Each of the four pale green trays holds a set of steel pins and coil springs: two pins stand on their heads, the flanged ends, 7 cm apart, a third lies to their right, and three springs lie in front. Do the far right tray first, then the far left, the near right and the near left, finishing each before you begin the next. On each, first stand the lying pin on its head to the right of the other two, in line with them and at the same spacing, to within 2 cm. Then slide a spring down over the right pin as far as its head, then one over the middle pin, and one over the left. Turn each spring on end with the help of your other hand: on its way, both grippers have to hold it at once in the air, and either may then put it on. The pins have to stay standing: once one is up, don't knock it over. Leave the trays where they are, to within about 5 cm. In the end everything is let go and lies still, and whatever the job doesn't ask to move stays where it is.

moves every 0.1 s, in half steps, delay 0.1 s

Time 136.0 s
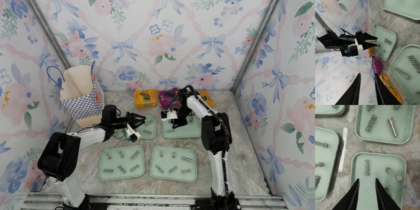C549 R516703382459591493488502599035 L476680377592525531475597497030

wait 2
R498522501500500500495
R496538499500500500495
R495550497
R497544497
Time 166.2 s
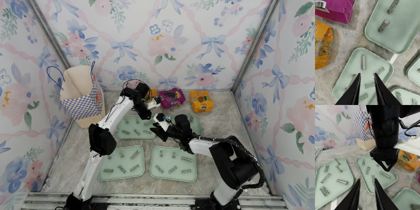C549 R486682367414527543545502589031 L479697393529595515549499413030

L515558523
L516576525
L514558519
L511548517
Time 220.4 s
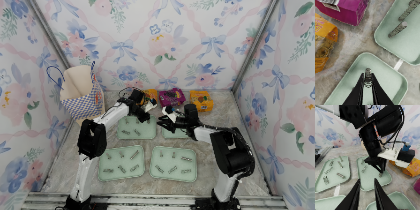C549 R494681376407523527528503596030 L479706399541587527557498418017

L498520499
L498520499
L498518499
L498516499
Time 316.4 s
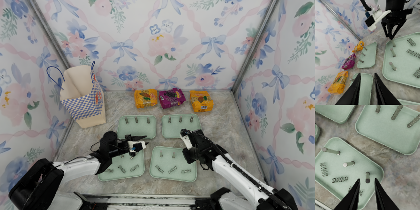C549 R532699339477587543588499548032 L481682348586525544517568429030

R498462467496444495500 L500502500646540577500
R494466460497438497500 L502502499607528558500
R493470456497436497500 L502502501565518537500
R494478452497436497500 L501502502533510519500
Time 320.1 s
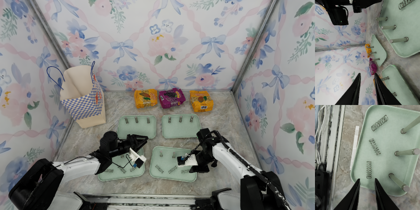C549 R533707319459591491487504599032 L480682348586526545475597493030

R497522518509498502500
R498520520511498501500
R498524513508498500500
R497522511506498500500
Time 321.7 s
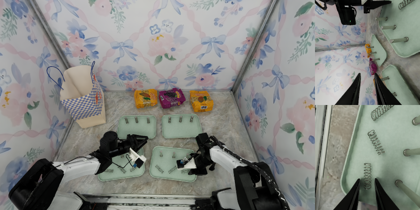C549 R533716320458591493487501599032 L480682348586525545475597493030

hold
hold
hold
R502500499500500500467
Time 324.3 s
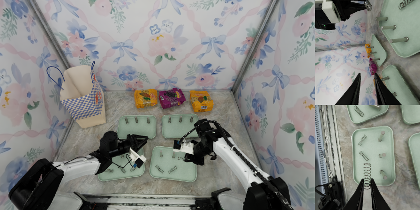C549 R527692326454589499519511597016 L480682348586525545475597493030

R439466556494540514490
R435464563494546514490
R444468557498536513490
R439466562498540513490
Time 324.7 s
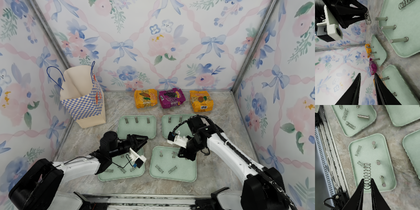C549 R519690332452588501536518591016 L480682348586525545475597493030

R435466568496544514490
R444468558499536511490
R440466566499540511490 L511502509503500495506
R438464571499546511490 L524502518505500488506
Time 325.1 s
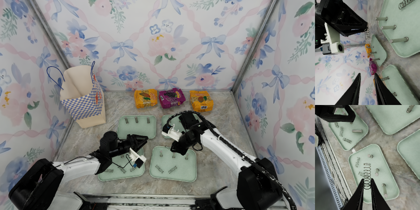C549 R511688338449586505551525582016 L480682348586525545475597493031

R446466564501538510490 L524504518503500491500
R445466567501542510490 L535508519504498486506
R448468564501544510490 L539500520508498485506
R453468558503536510490 L533500519506498486500
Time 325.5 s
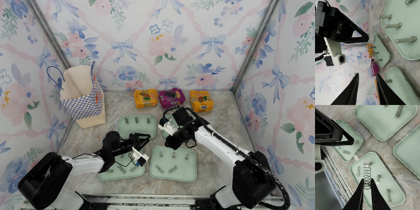C549 R504686344449586510564530570016 L484682351587520545480598496039

R466472546507526508490 L532500522505496488500
R481474535508516506490 L532494522505496488500
R485474527510510505490 L531500520503496491500
R485474525512504505490 L526508517500496494500
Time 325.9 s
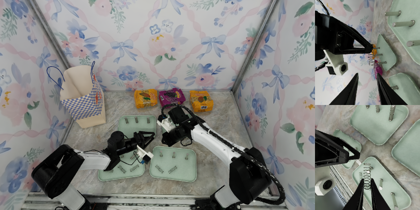C549 R501686347450585514572533561016 L490682354588513545485599500041

R485476525512502505490 L521510515
R485476525512502505490 L521510513
R485478521512502505490 L517512509
R489488514507500502490 L516516510494498502500
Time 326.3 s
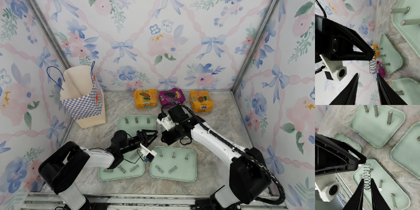C549 R500684349449584517572532561016 L493680356588510546488599502041

R495496506 L517518509494498502500
L517518509492498502500
L514524504490498503500
L509526502490498503500
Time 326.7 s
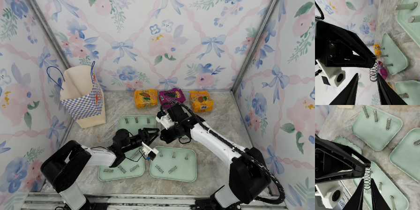C549 R499682350448583519572531562016 L495679357588509546489599503041

L506526500492498502500
L506526500493498504500
L506526500493500504500
L504524501492500502500
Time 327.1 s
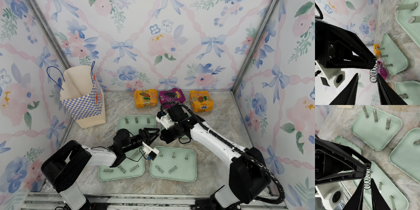C549 R499683351449584519572531562016 L496679357588509547488599502041

L502524499492500502500
L502518499494498502500
L499510498
L499504498
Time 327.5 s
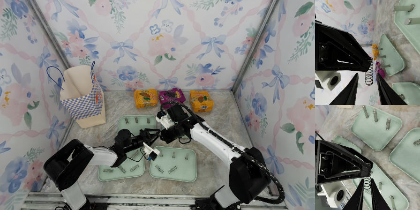C549 R499683351449584519572531562016 L496682357588511546488599499041

L498504501
L498504499
L498504499
L498504499
L498504499
L498504499
L498504499
L498504499
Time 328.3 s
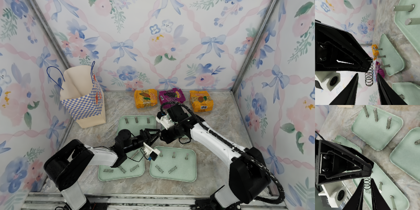C549 R499683350448584518572531562016 L496682358588511547488599499041

hold
hold
hold
hold
L500500500500500500460
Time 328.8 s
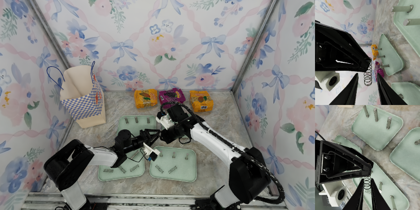C549 R499683350448584518572531562016 L496682357588512547487599499041

L500500500500500500460
L500500500500500500481
L500500500500500500484
L500500500500500500484
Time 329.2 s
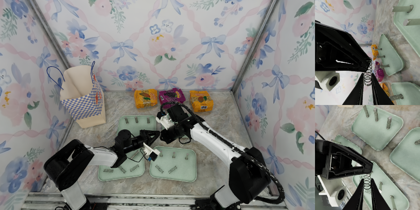C549 R499683350448584518572531562016 L496682357588512547487599499017

L500500500500500500484
R500500500500502500517
R500500500500502500517
R500500500500502500515
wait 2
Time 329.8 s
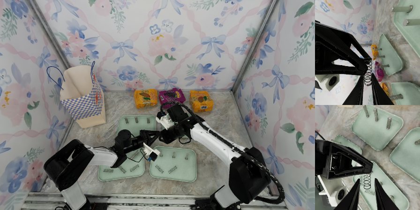C549 R499683350448584518572531562032 L496682357588512547487599498016

hold
R501492504 L501498502468496483490
R502482506 L501498502433494464490
R500472513 L501498502403490450490
R498464520 L501498502388488440490
R495470526 L501498502381488438490
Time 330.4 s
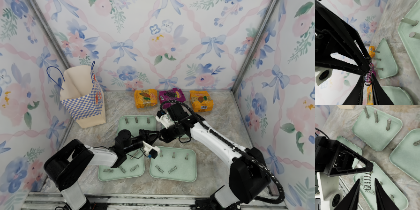C549 R499680351448583519572531562032 L496682357588512547503595470016

R495482526 L501498502385488438490
R498492520 L500498500410490452490
R499498517 L502496499417492454490
R501498516 L502496499422492457490
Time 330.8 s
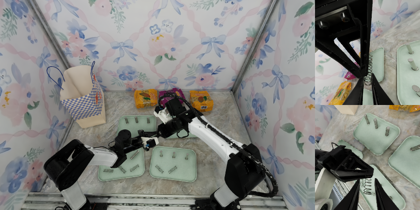C549 R497677355448583519572531562032 L496683357588512546529564429016

R498498520 L502496499420492457490
R498496515 L502496499443494469490
R498498515 L501496502430492462490
R498500515 L501496502415490454490
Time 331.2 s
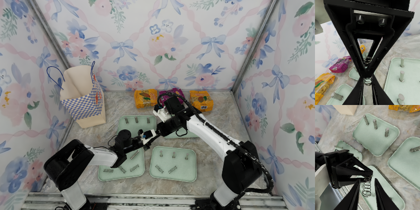C549 R496677356448584519572531561032 L496683357588512546541530414016

R498500515 L501496502430492461490
R500500513 L501496502455494474490
R500498513 L501496502477498486490
R502496512 L501496502489498493490
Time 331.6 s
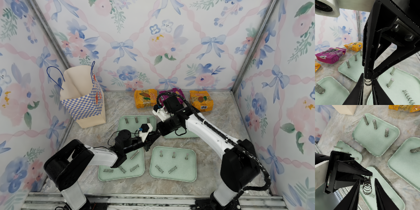C549 R495678357449584518573531561032 L496682357588512546547496412016

R501496510 L501496502495500497490
R502496508 L501496502
R502496508 L501496502
R502496508 L502496501
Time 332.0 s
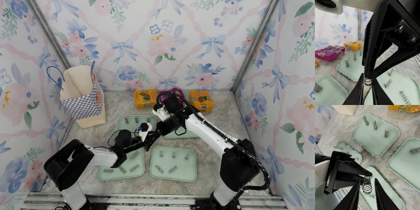C549 R495677358449584518573531561032 L496683357588512546547491412016

R502498506 L502494499
L501494502
L501494502
L502492501
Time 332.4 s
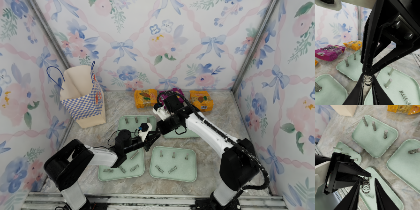C549 R495677359449584519573531562032 L496683357588513546547491412016

L502492499
L502492501
L501492502
L502492499
L500494500
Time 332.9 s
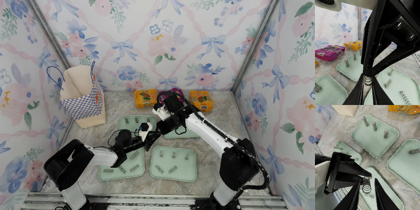C549 R495677359448584518572531562032 L496683357588513546547491412016

L500496500
L500496500
R500500500500500500468 L501496498
R500500500500500500468
R501500502500500500484
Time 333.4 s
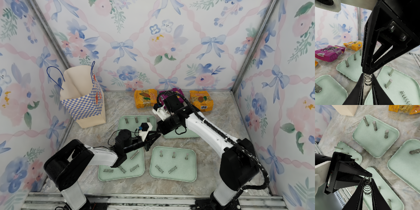C549 R495677358448583518572532562016 L497683357588512546547491412016

R501500502502500499484
R501500502502500499484
L498496499501500498515
L493496498501500498515
L475496487502500499513
L458496477
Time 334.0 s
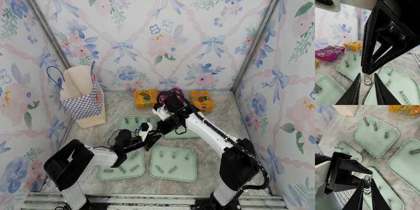C549 R495677358448583518572532562016 L496682357588512546547491412030

R525506494496514501490 L436500467500500508500
R548510488492526500490 L424504462499502517500
R575516478488534502490 L435510465498502521500
R585510470489536503490 L450524467493504525500
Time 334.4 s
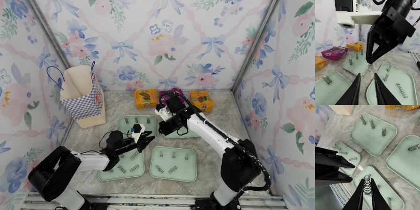C549 R499679358450584518575533557016 L487678353587512547548496412030

R587506470491534505490 L464544469490504528500
R556504477495524504490 L474556476485504525500
R553508476493522504490 L482554482485502519500
R561514473491522505490 L490550488487502512500
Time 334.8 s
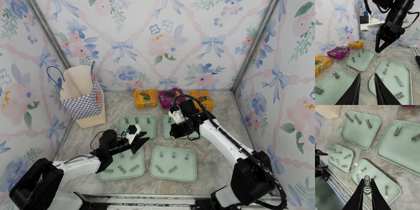C549 R512680355452585523583535543016 L482676350587519546547501412030

R577520464489526503490 L493540492488500510500
R560510470491522505490 L493534492492500507500
R554510465489520505490 L494532493491500505500
R559516459487520506490 L494526495493500504500
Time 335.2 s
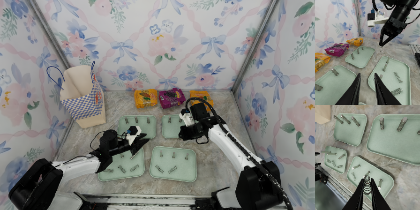C549 R524682353456585527588536531016 L481679349586523545546500411030

R574524453485524507490 L497518497
R556518458487518506490 L498512499
R544524460487514506490 L500510500
R536532460490512507490 L500506500
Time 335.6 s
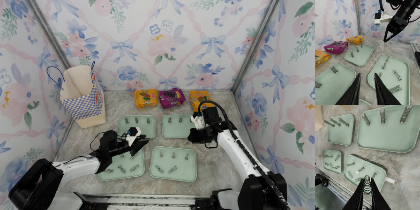C549 R535684349458586530591538517016 L481681349586525545546499411030

R537540457487514506490
R535534462489514505490
R519520473495508506490
R504522478495508506490
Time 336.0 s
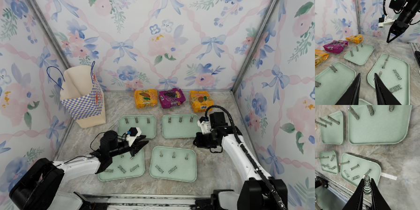C549 R542690345460587529592540507016 L481682348586525545546498411030

R494526481495508506490
R492526486495510506490
R493524490495514506490
R493520492495514506490
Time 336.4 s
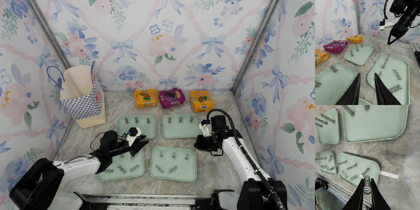C549 R543693344461587528591541502016 L481682348586525544546498411030

R491518492495514504490
R491520490497512503490
R493518490496510501490
R495514489496508501490
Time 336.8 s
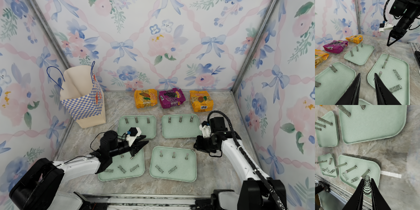C549 R542696344461587529591542496016 L481682348586525544546498411030

R496506493
R495506491
R497506489
R497506489
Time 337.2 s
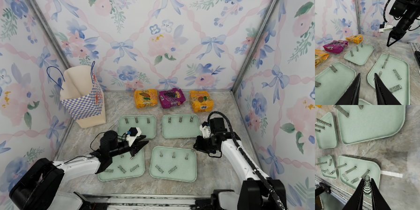C549 R542696344461587529590542494016 L481682348586525544546498411030

R497506490
R498504494
R499502496
hold
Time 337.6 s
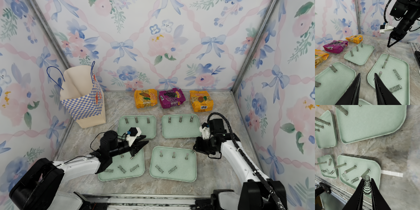C549 R542697342461588529590542493016 L481682348586525544546498411030

hold
hold
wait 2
R493502498
R488502495
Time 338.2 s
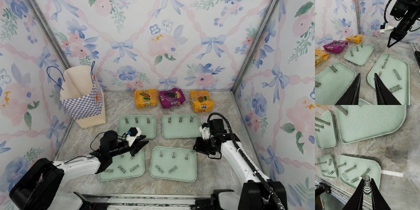C549 R542697342461588529590542493016 L481682348586525544546498411030

R491500497
R491500498
R489498499
R489500499
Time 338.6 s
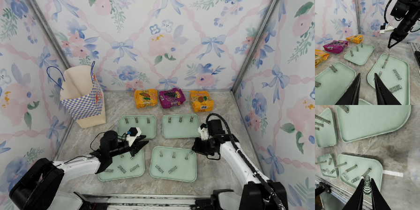C549 R540697341461588528590542494016 L481682348586525544546498411030

R489500499
R489500499
R491500498
R496498499
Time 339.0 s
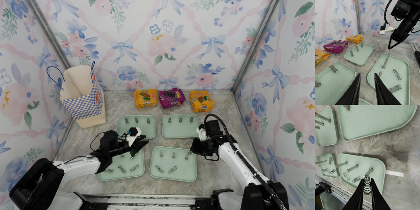C549 R538698341461588528590542494016 L481682348586525544546498411030

hold
hold
hold
hold
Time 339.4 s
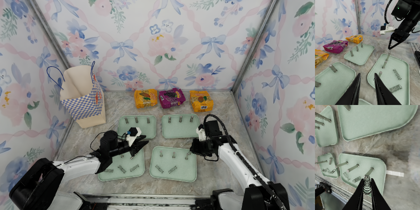C549 R538697341461588529590542493016 L481682348586525544546498411030

R498500501502498499490
R494500500
R491500498502496499490
R491500497500494500490
R491500497
R491500497500494500490
